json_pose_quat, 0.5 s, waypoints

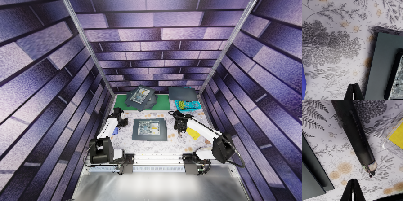R 219 -189 97, 10 -3 -100, -35 -94 -1, 5. L 271 305 95, 25 -14 -96, 17 -97 19, 5. Camera -99 47 920, 63 1 -78, 0 -100 -2
{"right": {"position": [0.219, -0.189, 0.097], "rotation": [0.004, 0.983, -0.176, 0.049], "gripper": 0.005}, "left": {"position": [0.271, 0.305, 0.095], "rotation": [0.085, 0.985, 0.096, 0.117], "gripper": 0.005}}

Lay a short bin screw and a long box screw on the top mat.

{"right": {"position": [0.222, -0.116, 0.080], "rotation": [0.007, 0.981, -0.185, 0.053], "gripper": 0.000}, "left": {"position": [0.283, 0.254, 0.077], "rotation": [0.094, 0.979, 0.128, 0.128], "gripper": 0.000}}
